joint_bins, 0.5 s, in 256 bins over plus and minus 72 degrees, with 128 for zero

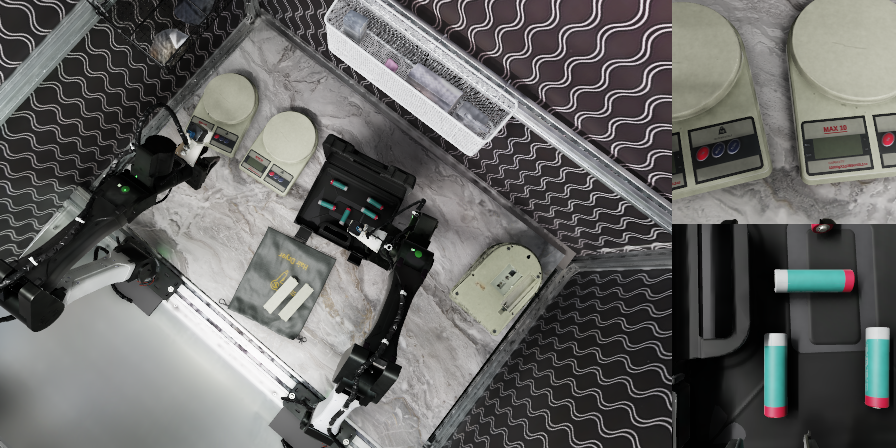R joints 13 131 112 -64 -29 -86, 440 -115 65, -2 50 -87, 98 17 7, 25. L joints 4 67 45 -23 3 3, 336 321 153, 70 1 -71, 1 -100 0, 35. Camera 309 -103 1096, 10 8 -99, 64 -77 0

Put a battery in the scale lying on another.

132 130 121 142 129 131 66 128 128 128 128 128 128 96
